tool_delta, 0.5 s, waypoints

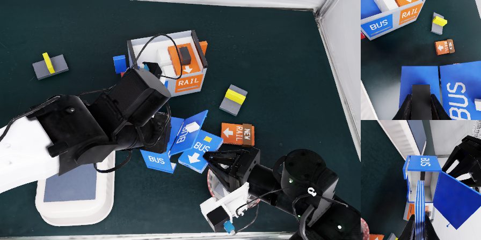R 108 551 184, -78 37 51, -25 -93 28, 9. L 8 536 239, 43 80 40, 90 -34 -29, 22. Camera 714, 8 90 44, 100 -9 0

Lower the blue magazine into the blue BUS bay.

R505496519501500503491 L500500500499500500478
